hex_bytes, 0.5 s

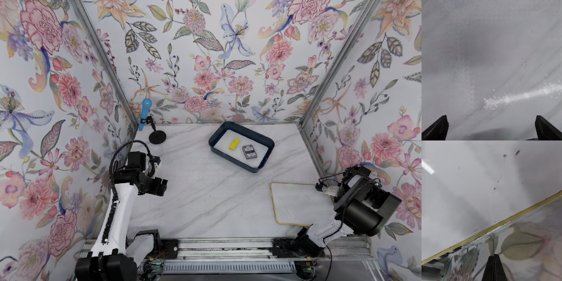R 624 852 319, 32 95 2, 52 -19 83, 0. L -250 723 341, 8 94 33, 97 0 -22, 92. Camera 886, -1 77 64, 100 1 0

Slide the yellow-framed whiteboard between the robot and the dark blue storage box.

80E7F482C8098007FDFFF800800800800800800048
